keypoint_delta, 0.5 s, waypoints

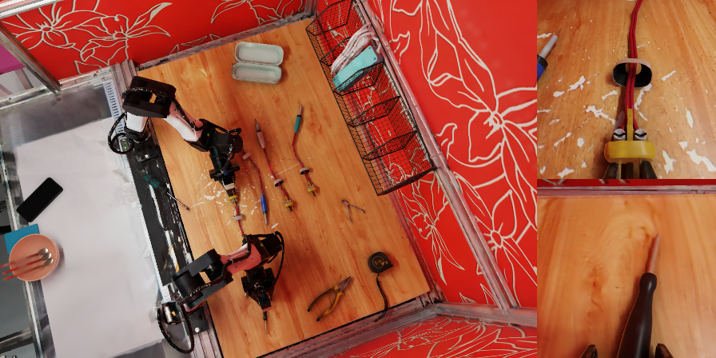R -5 1379 -31, 25 63 -74, -95 0 -32, 36. L -121 1380 324, 26 51 -82, -95 -2 -32, 14. Camera 1400, 1 97 26, 100 -1 0

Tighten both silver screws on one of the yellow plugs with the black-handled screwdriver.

R500503498485499495512498504 L498501500508500503495500498
